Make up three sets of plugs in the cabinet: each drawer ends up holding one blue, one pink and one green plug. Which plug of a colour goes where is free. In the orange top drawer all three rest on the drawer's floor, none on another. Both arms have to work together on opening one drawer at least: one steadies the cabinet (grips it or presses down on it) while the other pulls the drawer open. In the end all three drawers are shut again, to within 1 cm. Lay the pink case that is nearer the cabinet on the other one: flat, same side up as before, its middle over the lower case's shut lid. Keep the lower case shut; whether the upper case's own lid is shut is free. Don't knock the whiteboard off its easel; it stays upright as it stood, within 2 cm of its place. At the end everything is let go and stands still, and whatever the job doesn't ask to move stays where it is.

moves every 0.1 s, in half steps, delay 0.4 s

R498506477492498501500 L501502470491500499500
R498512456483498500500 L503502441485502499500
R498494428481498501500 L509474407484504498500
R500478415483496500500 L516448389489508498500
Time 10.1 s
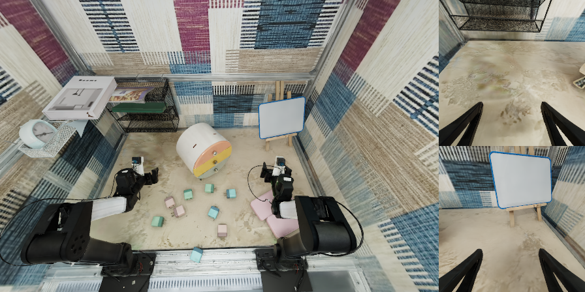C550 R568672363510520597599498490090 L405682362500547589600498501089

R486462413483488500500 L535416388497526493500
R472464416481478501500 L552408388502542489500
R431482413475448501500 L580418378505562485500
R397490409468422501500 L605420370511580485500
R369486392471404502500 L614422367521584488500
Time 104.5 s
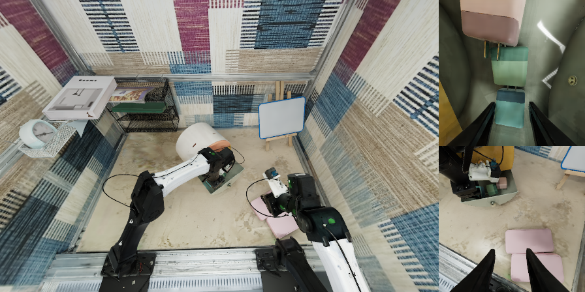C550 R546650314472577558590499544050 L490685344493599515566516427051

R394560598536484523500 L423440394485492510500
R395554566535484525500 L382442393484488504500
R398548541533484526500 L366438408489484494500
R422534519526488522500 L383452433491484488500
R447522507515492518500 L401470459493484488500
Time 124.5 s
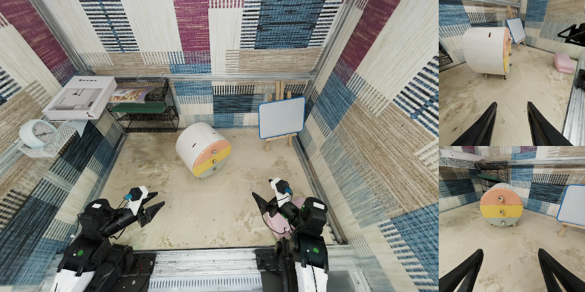C550 R540645319443520580581499558088 L443650310569532565569500427046

hold
hold
hold
hold
hold
hold
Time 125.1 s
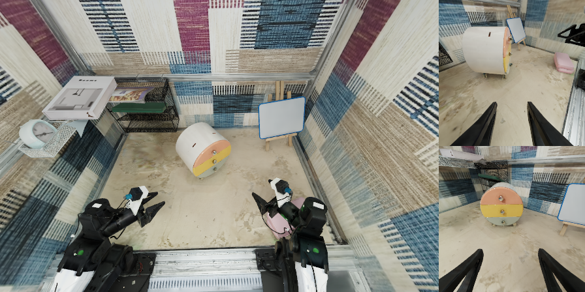C550 R540646319443521579581500558088 L443650311569532565569499427046

hold
hold
hold
hold
hold
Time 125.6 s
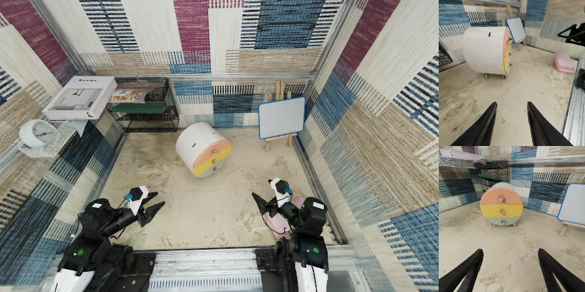C550 R540646319443521579581500558088 L443650311569532565569500427046

done
